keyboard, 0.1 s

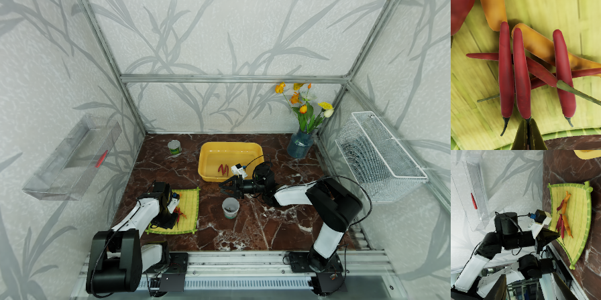R -9 702 379, -99 13 -1, 13 99 -3, 43. L -251 844 273, -1 100 -1, 96 1 -28, 2. Camera 868, 0 76 64, 100 0 0

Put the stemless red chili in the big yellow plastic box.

L> d2 r17 w2 x2
